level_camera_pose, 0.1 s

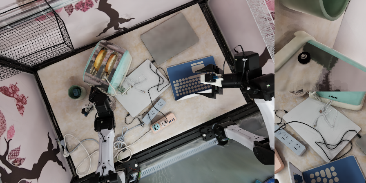R 266 678 86, -76 64 2, 4 2 100, 93. L -227 844 68, -48 59 65, -46 -80 39, 30. Camera 959, 0 100 7, 100 0 0
R566669272424564502504502600093 L443711267452559565454420539030

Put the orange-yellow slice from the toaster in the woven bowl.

R566669272424564502504502600092 L452710268460560570455421542025
